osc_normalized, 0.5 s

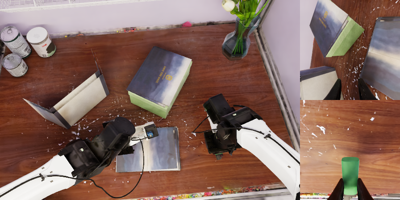R 227 -212 66, 3 -3 -100, 18 -98 4, 23. L 268 75 145, 65 -26 -71, -76 -26 -60, 30. Camera 9 -6 874, 43 2 -90, 1 -100 -2

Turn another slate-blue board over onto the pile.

[0.006, -0.116, -0.184, 0.011, 0.006, 0.004, 1.00, 0.368, -0.003, 0.107, -0.286, 0.121, 0.196, 0.35]
